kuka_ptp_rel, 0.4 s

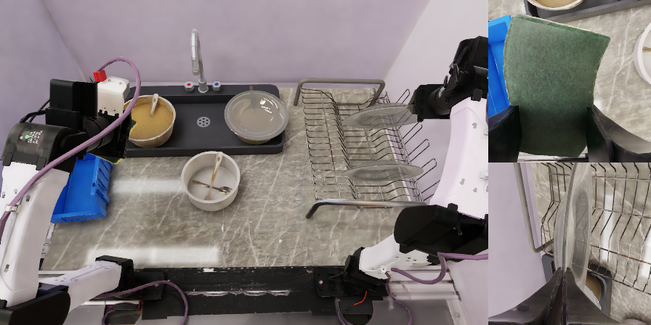R joints -20 91 111 -74 9 76, 351 -430 335, 51 -35 -79, -82 6 -56, 4. L joints -10 67 87 -67 -9 7, 268 291 314, 70 5 -71, -15 -97 -21, 53. Camera -121 9 860, 51 -3 -86, -2 -100 2

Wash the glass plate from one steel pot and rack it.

R: PTP_REL {A1 -0.13, A2 2.43, A3 0.31, A4 -0.43, A5 0.75, A6 -0.24}
R: GRIP(0.0)
L: GRIP(30.1)
